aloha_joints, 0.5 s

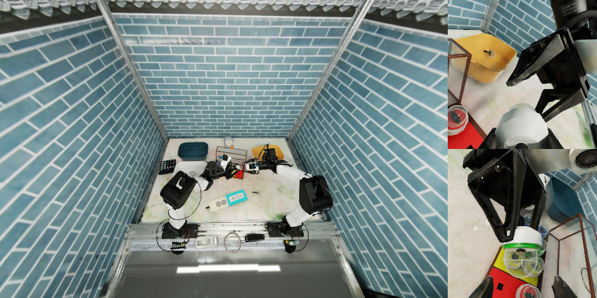R joints 12 96 59 -15 -58 -81, 340 -87 153, 14 90 -41, 86 9 50, 54. L joints -33 107 43 56 39 -25, 329 -33 152, 31 -95 -11, -81 -32 49, 40. Camera -107 61 891, 63 -1 -77, -1 -100 1
[-0.569, 1.867, 0.753, 0.976, 0.682, -0.437, 0.42, 0.205, 1.673, 1.027, -0.262, -1.015, -1.415, 0.58]

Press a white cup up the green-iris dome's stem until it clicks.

[-0.563, 1.869, 0.749, 0.982, 0.692, -0.437, 0.32, 0.175, 1.658, 1.043, -0.360, -1.046, -1.101, 0.58]
